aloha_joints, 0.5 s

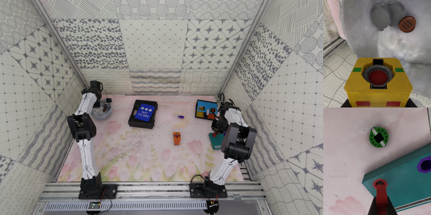R joints -19 107 82 -64 0 6, 328 -420 69, 0 0 -100, -43 -90 0, 11. L joints 8 140 133 -56 -29 87, 556 468 109, 32 53 -79, -87 -17 -46, 52. Camera -106 -40 878, 63 -1 -78, -1 -100 1
[0.145, 2.447, 2.323, -0.975, -0.508, 1.525, 0.56, -0.335, 1.876, 1.426, -1.111, -0.003, 0.101, 0.12]

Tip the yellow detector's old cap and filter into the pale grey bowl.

[0.150, 2.464, 2.334, -1.012, -0.471, 1.607, 0.43, -0.335, 1.876, 1.426, -1.111, -0.003, 0.101, 0.00]
